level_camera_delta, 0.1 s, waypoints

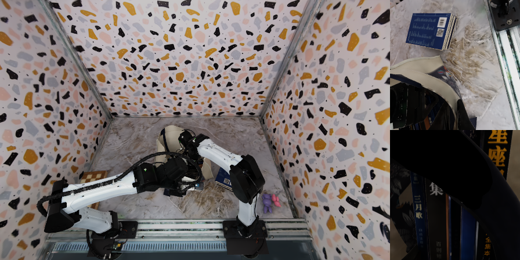R -36 781 381, -26 97 -6, -16 1 99, 57. L -20 692 263, 56 81 20, -14 33 -93, 8. Camera 895, 0 77 64, 100 0 0

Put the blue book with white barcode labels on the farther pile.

R498465510501525505460 L500502498499500501492
